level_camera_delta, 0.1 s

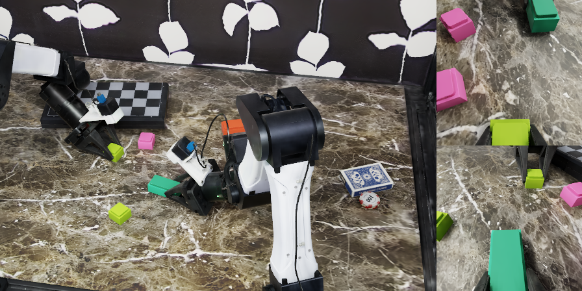R -91 917 883, -83 43 36, 40 1 92, 31. L -233 922 1004, 68 64 -36, -46 -1 -89, 30. Camera 937, 0 67 74, 100 0 0

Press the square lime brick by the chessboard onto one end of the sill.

R500505500499501499469 L500500500500500500470
